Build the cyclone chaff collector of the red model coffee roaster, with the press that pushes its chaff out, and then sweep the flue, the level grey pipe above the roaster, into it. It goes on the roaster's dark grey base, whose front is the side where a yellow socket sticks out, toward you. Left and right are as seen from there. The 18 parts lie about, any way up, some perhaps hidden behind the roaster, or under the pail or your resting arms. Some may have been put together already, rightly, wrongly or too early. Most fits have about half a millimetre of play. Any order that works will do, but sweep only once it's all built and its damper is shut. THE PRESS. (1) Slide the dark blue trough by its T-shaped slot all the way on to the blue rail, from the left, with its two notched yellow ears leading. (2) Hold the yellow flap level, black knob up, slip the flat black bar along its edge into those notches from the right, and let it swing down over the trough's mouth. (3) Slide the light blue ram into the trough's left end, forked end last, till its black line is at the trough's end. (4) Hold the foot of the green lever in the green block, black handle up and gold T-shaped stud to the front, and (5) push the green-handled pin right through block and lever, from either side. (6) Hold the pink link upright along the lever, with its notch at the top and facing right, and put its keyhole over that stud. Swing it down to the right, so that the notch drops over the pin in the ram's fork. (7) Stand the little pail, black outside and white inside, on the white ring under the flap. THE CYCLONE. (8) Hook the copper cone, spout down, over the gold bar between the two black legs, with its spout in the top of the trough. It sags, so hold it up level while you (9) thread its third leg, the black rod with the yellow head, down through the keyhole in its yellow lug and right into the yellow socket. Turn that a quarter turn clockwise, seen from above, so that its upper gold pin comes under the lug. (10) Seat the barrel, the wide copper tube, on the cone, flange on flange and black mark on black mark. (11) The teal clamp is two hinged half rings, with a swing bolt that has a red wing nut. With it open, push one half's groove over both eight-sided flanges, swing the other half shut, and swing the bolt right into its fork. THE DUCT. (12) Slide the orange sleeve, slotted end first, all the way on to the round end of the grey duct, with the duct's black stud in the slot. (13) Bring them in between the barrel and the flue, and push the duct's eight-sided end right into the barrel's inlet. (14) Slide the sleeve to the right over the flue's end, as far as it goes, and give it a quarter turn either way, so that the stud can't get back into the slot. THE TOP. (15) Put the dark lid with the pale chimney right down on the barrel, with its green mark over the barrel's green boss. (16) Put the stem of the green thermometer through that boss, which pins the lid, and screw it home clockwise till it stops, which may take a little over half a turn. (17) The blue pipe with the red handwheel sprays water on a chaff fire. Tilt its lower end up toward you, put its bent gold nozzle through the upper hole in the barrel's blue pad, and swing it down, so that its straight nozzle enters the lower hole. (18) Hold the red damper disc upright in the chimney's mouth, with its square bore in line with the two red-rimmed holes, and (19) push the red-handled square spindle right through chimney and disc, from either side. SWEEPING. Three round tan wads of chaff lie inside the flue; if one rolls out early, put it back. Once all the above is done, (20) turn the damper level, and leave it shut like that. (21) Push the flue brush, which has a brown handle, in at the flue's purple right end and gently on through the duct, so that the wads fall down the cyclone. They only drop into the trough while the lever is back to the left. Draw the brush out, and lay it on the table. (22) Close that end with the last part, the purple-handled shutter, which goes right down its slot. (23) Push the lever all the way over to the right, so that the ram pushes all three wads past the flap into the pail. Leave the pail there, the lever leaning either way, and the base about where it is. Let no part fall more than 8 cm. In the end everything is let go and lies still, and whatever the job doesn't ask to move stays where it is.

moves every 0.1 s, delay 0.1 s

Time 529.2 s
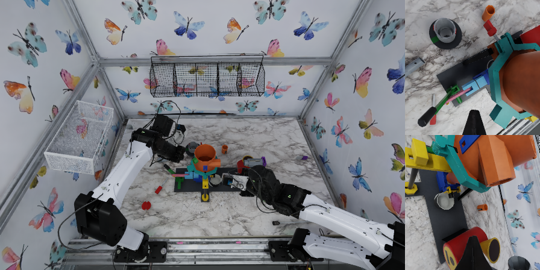C551 R534671339458558570525434571000 L478669358541587527587471459000

R534481484492513501500 L505493519492475489500
R538486482490514499500 L505493519491475488500
R541489480489515498500 L505493519491475488500
R544489479488516499500 L505493518492477489500
R545489478488517500500 L504493516493479490500
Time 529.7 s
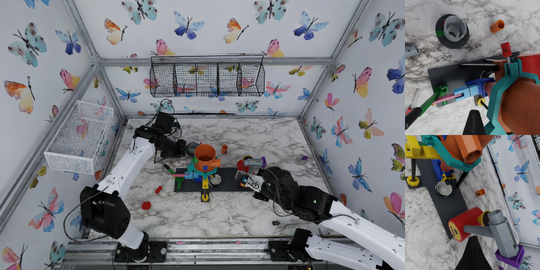C551 R545663333466562570538441571000 L480670362543586527590459487000

R543488479488517500500 L504493515494481491500
R542486481487518504500 L504493516494480491500
R541483484487520508500 L504494518493478490500
R539484487487521512500 L505495519491477490500
R534486488486519515500 L505496520491476489500
